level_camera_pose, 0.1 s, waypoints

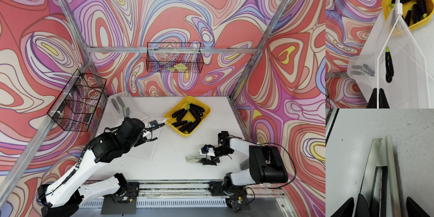R 263 866 310, -69 73 -6, -7 1 100, 74. L -103 567 349, 20 60 77, 48 63 -61, 1. Camera 892, 0 77 64, 100 0 0
R566717327431573494493501600074 L474642337520560577548563439001

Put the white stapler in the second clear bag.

R559709327461592497493500600074 L474642337521561576547562437000
